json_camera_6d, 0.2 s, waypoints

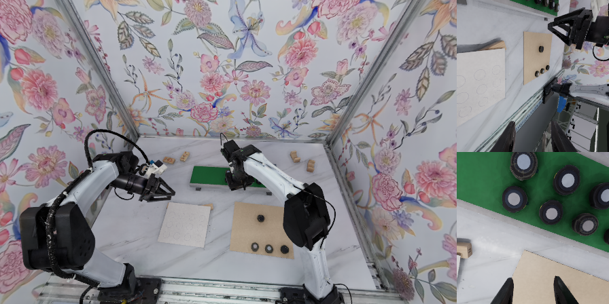R 41 145 800, -4 54 84, 96 -23 19, 40. L -211 155 679, 84 39 37, 54 -54 -65, 37. Camera 809, -1 -65 -76
{"right": {"position": [0.041, 0.145, 0.800], "rotation": [-0.292, -0.812, 0.505, 0.956, -0.228, 0.185], "gripper": 0.040}, "left": {"position": [-0.211, 0.155, 0.679], "rotation": [0.055, -0.747, 0.662, 0.539, -0.536, -0.650], "gripper": 0.037}}

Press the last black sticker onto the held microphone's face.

{"right": {"position": [0.040, 0.132, 0.790], "rotation": [-0.287, -0.839, 0.463, 0.956, -0.220, 0.194], "gripper": 0.040}, "left": {"position": [-0.211, 0.155, 0.679], "rotation": [0.054, -0.746, 0.664, 0.539, -0.538, -0.648], "gripper": 0.037}}
